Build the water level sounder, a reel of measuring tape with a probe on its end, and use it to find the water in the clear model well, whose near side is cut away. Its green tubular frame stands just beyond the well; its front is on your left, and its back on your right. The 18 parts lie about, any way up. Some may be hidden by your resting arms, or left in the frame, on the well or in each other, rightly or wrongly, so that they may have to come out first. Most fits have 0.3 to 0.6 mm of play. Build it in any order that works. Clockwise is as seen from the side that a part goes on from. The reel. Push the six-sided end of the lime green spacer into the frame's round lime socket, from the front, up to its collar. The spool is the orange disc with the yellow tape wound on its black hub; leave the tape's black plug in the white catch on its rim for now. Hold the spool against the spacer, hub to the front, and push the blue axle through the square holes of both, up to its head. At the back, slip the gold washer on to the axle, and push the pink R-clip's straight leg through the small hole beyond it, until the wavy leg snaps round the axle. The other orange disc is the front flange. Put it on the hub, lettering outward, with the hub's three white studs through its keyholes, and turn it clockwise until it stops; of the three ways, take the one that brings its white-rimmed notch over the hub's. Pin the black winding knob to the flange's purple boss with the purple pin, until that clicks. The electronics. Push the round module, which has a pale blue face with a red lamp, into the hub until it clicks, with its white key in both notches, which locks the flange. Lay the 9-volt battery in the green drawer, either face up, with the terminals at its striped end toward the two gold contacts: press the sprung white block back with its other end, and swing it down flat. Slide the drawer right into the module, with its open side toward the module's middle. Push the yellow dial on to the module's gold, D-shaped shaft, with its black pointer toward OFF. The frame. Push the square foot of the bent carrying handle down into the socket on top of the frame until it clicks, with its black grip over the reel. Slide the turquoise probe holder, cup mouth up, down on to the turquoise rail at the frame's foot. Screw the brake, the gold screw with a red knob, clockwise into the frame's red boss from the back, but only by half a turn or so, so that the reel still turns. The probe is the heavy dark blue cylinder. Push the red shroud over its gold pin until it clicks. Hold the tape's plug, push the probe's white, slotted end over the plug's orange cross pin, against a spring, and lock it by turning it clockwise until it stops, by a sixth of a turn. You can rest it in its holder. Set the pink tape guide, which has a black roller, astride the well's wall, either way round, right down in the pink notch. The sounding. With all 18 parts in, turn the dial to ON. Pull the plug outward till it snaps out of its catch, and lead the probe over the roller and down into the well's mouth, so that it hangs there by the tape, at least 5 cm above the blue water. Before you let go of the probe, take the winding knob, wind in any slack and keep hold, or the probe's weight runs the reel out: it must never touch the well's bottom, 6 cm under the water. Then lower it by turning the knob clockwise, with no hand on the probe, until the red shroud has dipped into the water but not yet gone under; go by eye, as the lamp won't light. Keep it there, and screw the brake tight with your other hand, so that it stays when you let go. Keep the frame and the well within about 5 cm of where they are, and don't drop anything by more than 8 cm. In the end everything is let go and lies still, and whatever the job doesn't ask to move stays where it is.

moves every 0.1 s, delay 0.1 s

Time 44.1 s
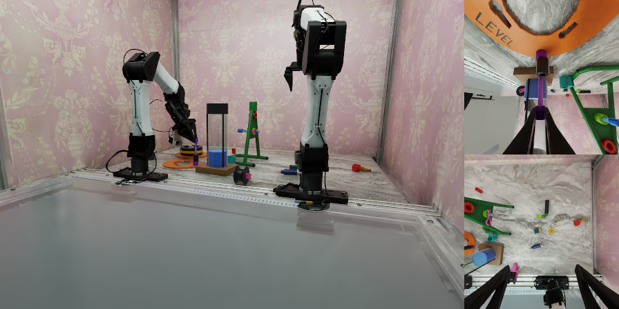C511 R567490506513591539594502465094 L460542534556574464554501584013

L500501502
L500499498497501499490
L500495493495501498490
L500495492495500498490
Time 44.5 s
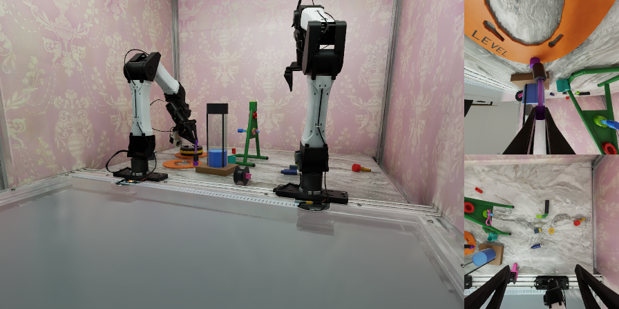C511 R567490506513591539594502465094 L460544537554577467556497583013

L500495492495499498490
L500495491495498499490
L500495490495498499490
L501495490495498498490
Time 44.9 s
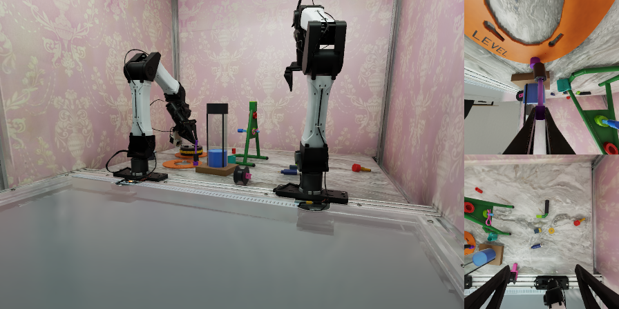C511 R567490506513591539594502465094 L460544537554577466556497583013

L502495492496497498490
L503496493497497498490
L503496494497497499490
L502496495497496499490
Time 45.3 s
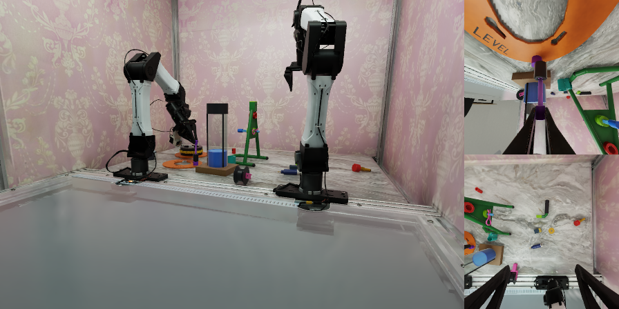C511 R567490506513591539594502465094 L460544536554576465556498583013

L502496496498498498490
L501496496
L501496496
L500497496
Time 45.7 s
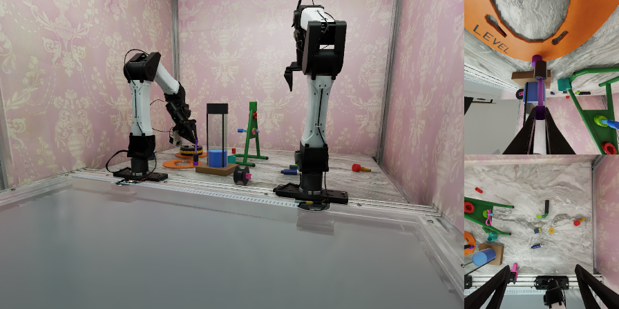C511 R567490506513591539594502465094 L460543536555576465555499584013

L500498496
L500499497
L500500498
hold
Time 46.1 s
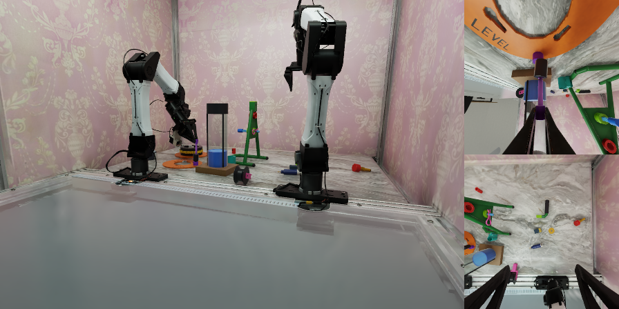C511 R567490506513591539594502465094 L461543535556575465555498584013

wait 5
L499502502499499500490
L499503504499498500490
L499503504
L500503504499500500490
L500503503
L501503502500501501490
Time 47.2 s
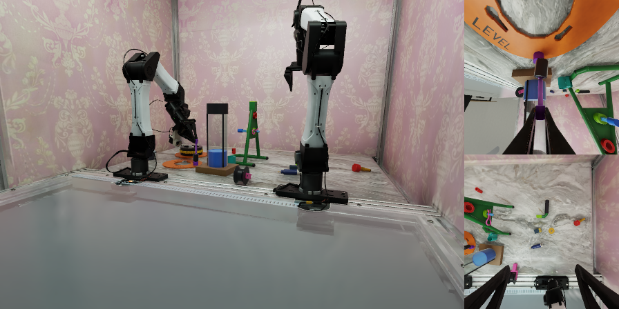C511 R567490506513591539594502465094 L460543535556575465554499584013

L501503503499501501490
L501503503
L500503504498500501490
L500502505498501500490
L499501505499501499490
L499500503501501497490
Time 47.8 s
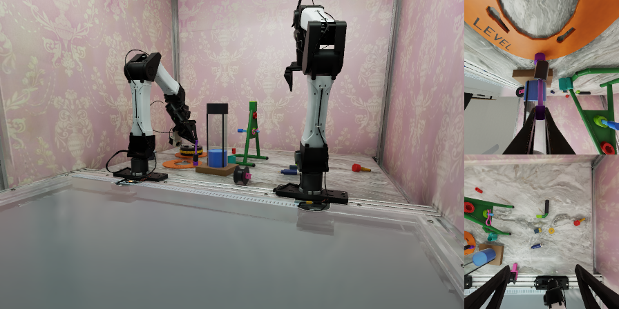C511 R567490506513591539594502465094 L460544535556574463554502584013

L499499501502501497490
L499499499503500498490
L500500498503501499490
L501500498504500500490
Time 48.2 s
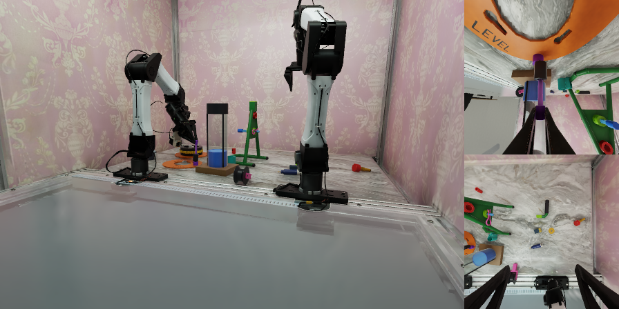C511 R567490506513591539594502465094 L460544536556574463554501584013

L502499499504501501490
L501499500502500503490
L501500501500500503490
L500500503499500502490
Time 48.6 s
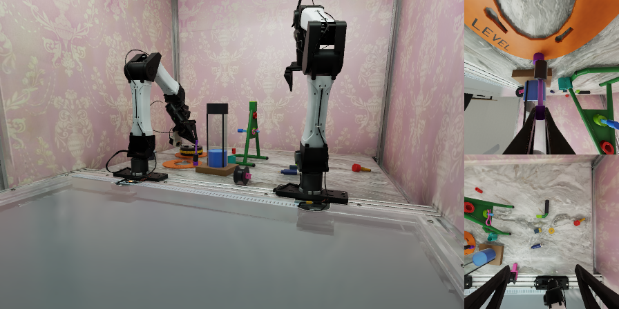C511 R567490506513591539594502465094 L461543535556574463554501584013

L499500504499500500490
L497502502498500499490
L497502500500500498490
L497500500502501496490
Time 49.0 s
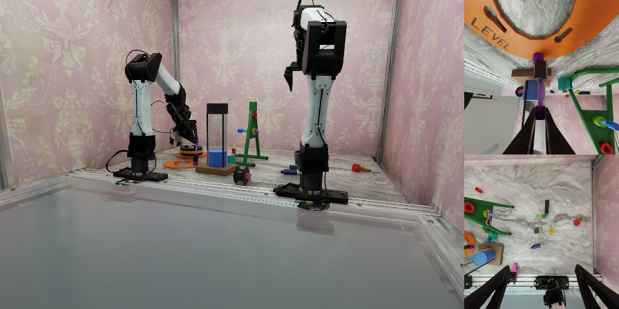C511 R567490506513591539594502465094 L461544536556574462554502584013

L498500498503501497490
L499500497504501498490
L500500497503501500490
L502499500503501501490
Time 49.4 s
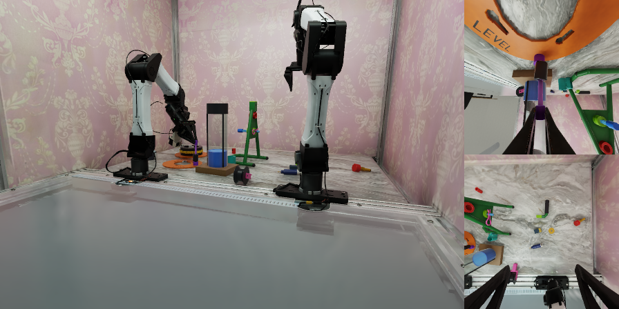C511 R567490506513591539594502465094 L460544536557573462554502584013

L501499501
L501500502
L500500502
L500500502
L500500502
L500500502
L500500502
L500499502
L500499502
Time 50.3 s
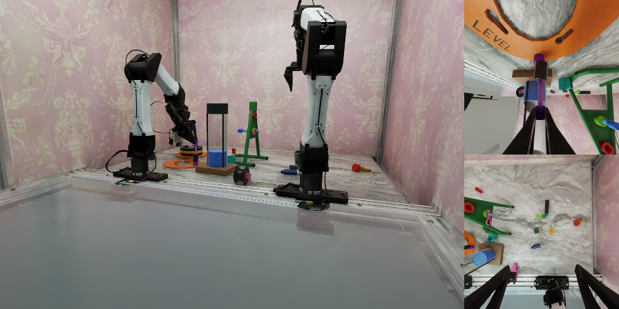C511 R567490506513591539594502465094 L460544536556574463554501584013

hold
hold
hold
hold
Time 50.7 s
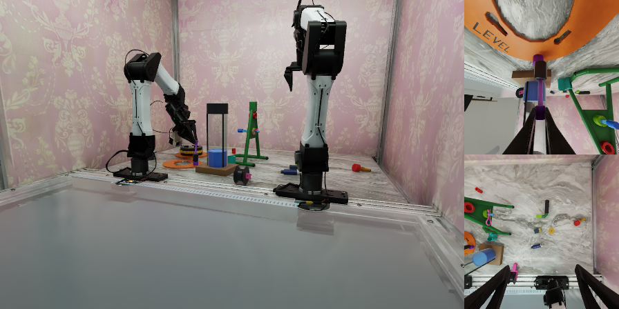C511 R567490506513591539594502465094 L460544536556575464554500584013

hold
L500503499500500499490
L500506499
L500509498500499498490
L499511496
L499512494
L500511496499499497490
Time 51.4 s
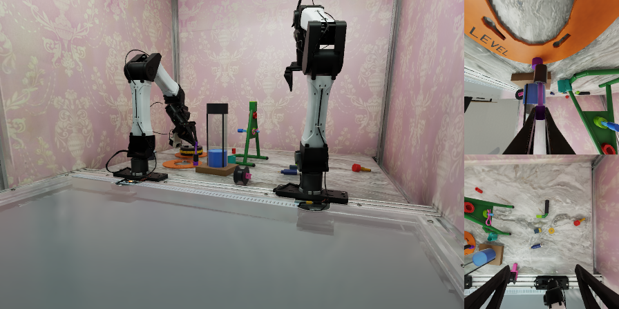C511 R567490506513591539594502465094 L460546536556575465554499584013

L500509496499499497490
L500506497499499497490
L501503497498500497490
L501501497498500497490
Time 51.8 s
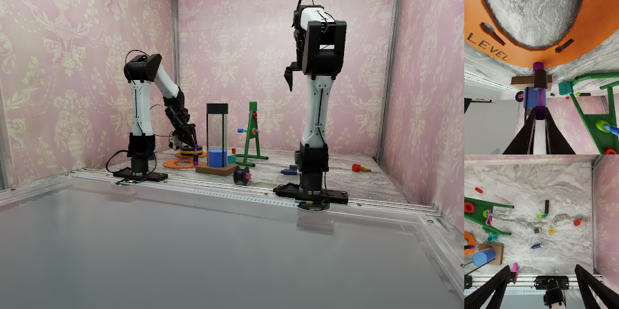C511 R567490506513591539594502465094 L460548535556575465554498584013

L501501497498500497490
L501501497498500497490
L501501496498500498490
L500502497
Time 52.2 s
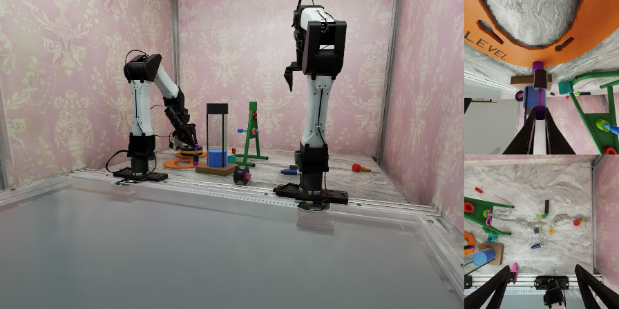C511 R567490506513591539594502465094 L460548535557574465554498584013

hold
hold
hold
hold
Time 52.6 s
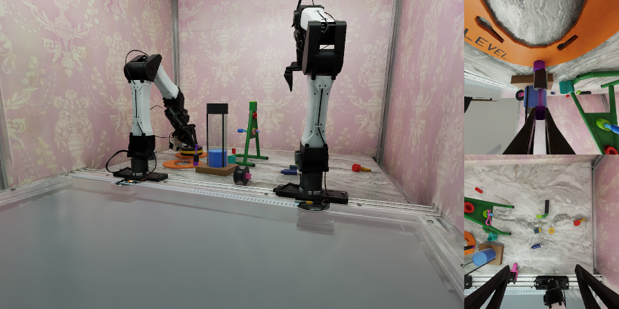C511 R567490506513591539594502465094 L460548535558573464554498584013

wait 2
L499502500
L499503500
L498505500
L498505500499500502490
L499505500
L499505500
L499506500
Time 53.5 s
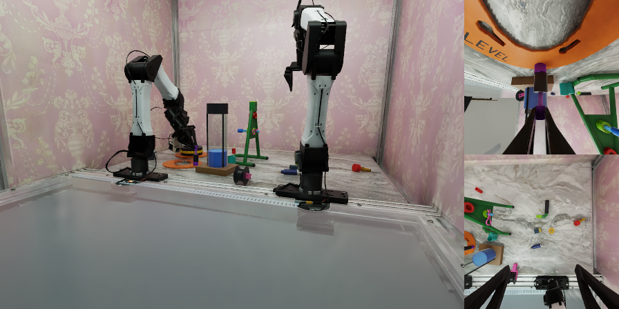C511 R567490506513591539594502465094 L460549535558573464554499584013

L498507500
L498507500
L498507500
L498505500
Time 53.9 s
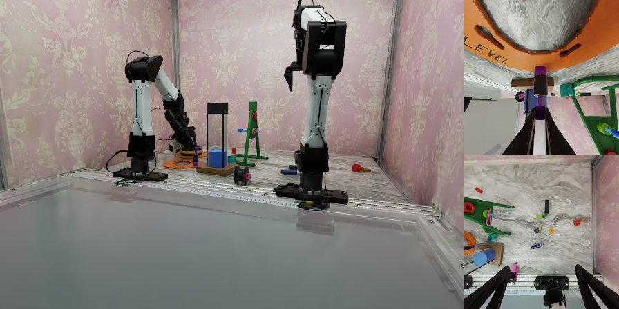C511 R567490506513591539594502465094 L460551534558573464554499584013

L499504500
L499503500
L499502500
L499502500
L499502500
L499502500
L499502500
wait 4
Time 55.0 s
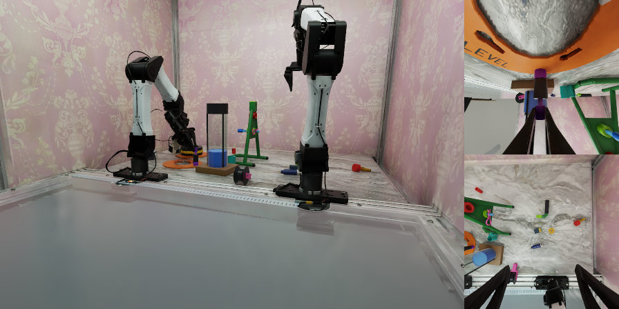C511 R567490506513591539594502465094 L460552535558573464554499584013

hold
hold
hold
hold
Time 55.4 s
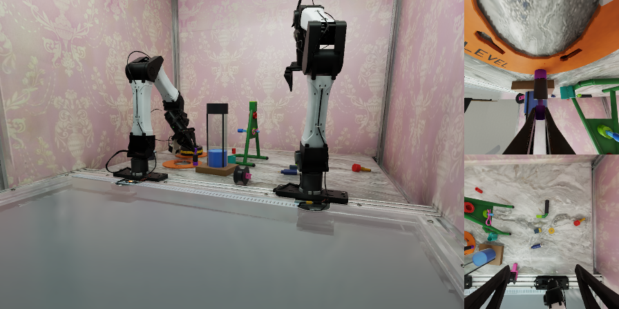C511 R567490506513591539594502465094 L459552535557574464554499584013

L501503499500500501490
L502507498500501502490
L502508498
L500509498499501503490
L499510498500501503490
L498512498500501504490
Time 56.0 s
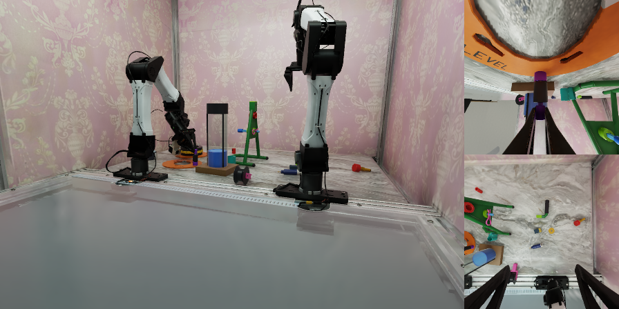C511 R567490506513591539594502465094 L460554535556575464554500584013

L496511498500501504490
L496511498500501504490
L497511498500501504490
L497510498500501503490
L497510498500501503490
L497510498500501503490
L497510498500501503490
L497510498500501503490
L497510498500501503490
L497510498500501503490
L497510498500501503490
L497510498500501503490
L497510498500501503490
L497510498500501503490
L497510498500501503490
L497510498500501503490
R494508506503500508460 L499505499500500502490
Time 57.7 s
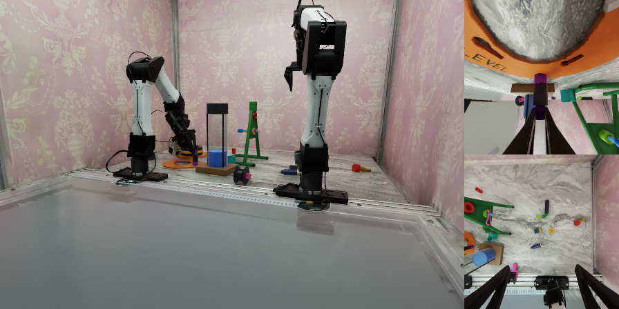C511 R567490506513591539594502465094 L460554535556575464554501584013

R488516512505499516460 L500500500500500500490
R475530523511498530467 L500500500500500500515
R466535534516498541487 L499501500500500501515
R457537543521497549493 L499501500500500501513
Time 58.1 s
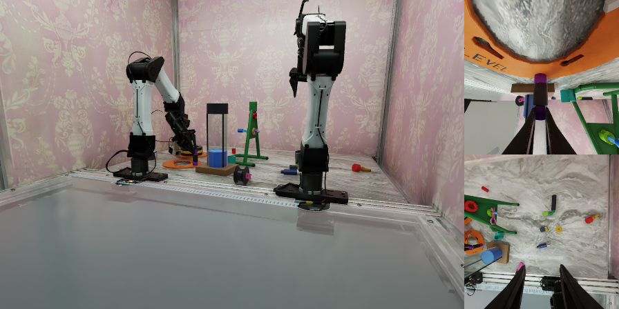C511 R564499508499592540592517465046 L459554535555575464554501584020

R452531551526497554500
R451527554529497556500 L495492503
R451520555531497557500 L489484507
R452514556532497557500 L484472512
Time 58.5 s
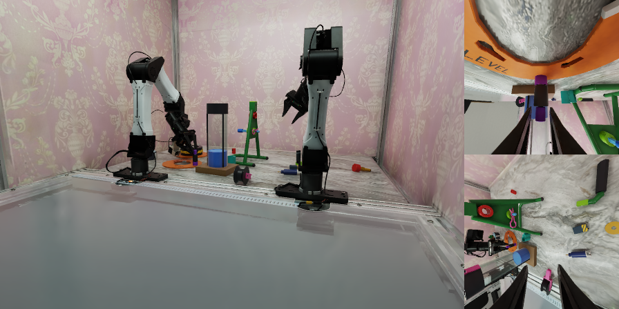C511 R552520517458575551570563466042 L459554535554576464554501584027

R455507556534497557500 L480463516
R456507556534497557500 L502463520497501496500
R454515552534496560500 L524467521494501493500
R452510544529495551500 L545471524491500490500
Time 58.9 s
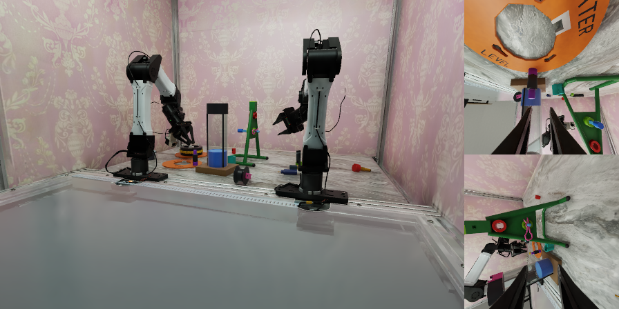C511 R544530530438544565538589476042 L456545544556576467552498585027

R449503537527495543500 L557470526490499487500
R454495523524494536500 L562468529490496486500
R460488511522494530500 L563467531490494486500
R469482502520495523500 L562466530489494486500
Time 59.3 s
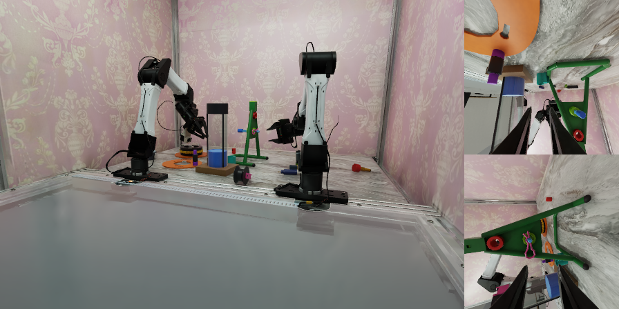C511 R537537541431523568516597484042 L472539555562569463554497584027

R479476497518496517500 L561466530488494486500
R489472496515497511500 L559467528488494486500
R497470499514499505500 L557468526488494486500
R499479498510499502500 L546477512490496489500
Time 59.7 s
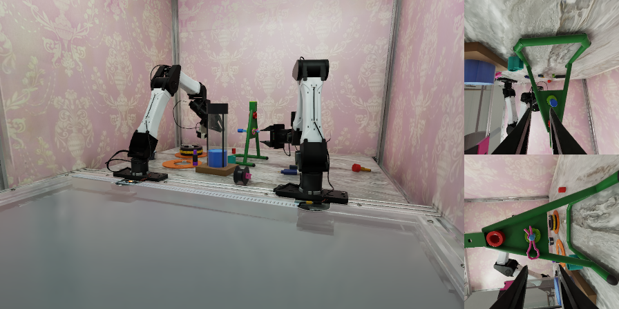C511 R530536541426505567501600494042 L490533567570560462550496586027

R499488498506499501500 L537485501491497492500
R500492498504499501500 L523490494493498494500
R499495498503499500500 L515490498496498494500
R499498499 L509491500497498495500
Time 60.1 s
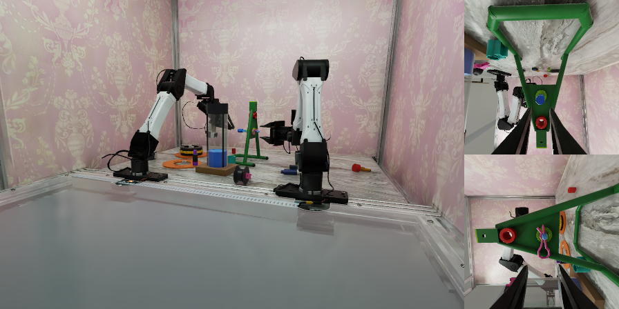C511 R530532541426500567499600500042 L500531568573555460548499588027

R499500499 L506492500498499495500
L505491499498500495500
R501502500 L505491499498500495500
L504492499498500496505
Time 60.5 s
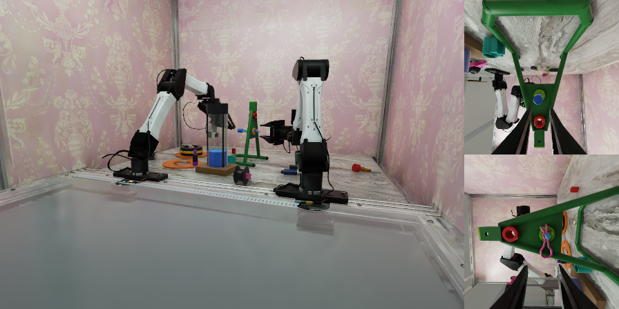C511 R530531541426499567499600501042 L501531569575553460547500588027

L503494499499500497500
L502496500
L501497500
L501498500
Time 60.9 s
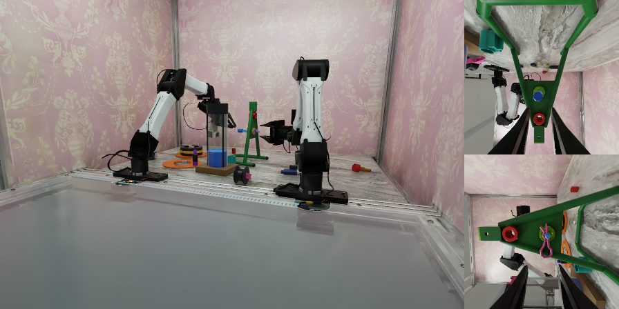C511 R530531541425499567499600501042 L502529568576550460547500588031

hold
hold
R495503504502500499500 L504502497502500500500
R489503507503499498500 L508506494
R491503508503500498500 L507506493
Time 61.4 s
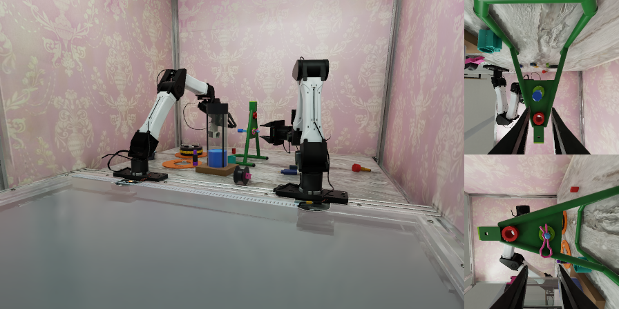C511 R530532541425499566499600501042 L502530568576550460547500588031

R490498510506500498500 L507502493504500500500
R493495514507501498500 L506497495506500499500
R493494515508501498500 L506497495506499499500
R495493512507502498500 L504495496505499500500
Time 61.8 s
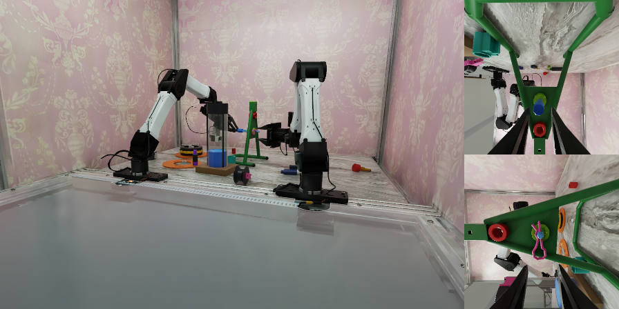C511 R526534542424500564501600501042 L505534566576550459547501588031

R496492511507502498500 L503495497505499500500
R496492511507502498500 L503495498505499500500
R494493513508501498500 L502497496505499500500
R493494513507501499500 L503497495506500501500
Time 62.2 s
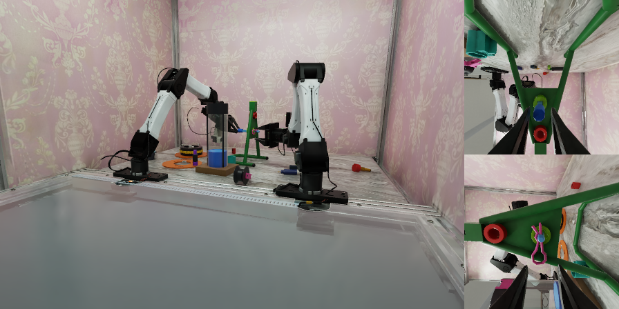C511 R524534544423500564503600505042 L507535564576550459547500588031

R495494511506501499500 L502496496506500501500
R498492509506502499500 L501494499506499501500
R500491508506502500500 L498494500505499501500
R501491508505502500500 L497494501505499501500
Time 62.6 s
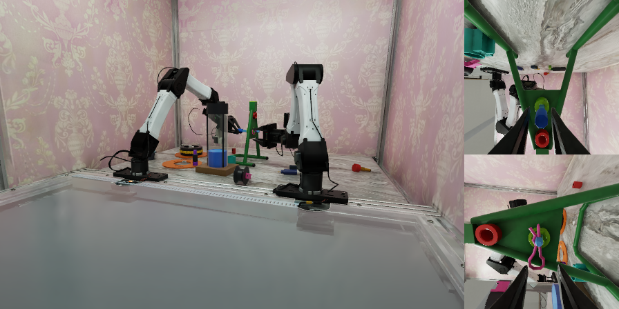C511 R523535545423499564504600506042 L509536563576550459548499588031

R500491507505502500500 L497494501505499501500
R500492507505502500500 L496494501505499501500
R500493506504501500500 L497495501504499501500
R500496504 L498497501
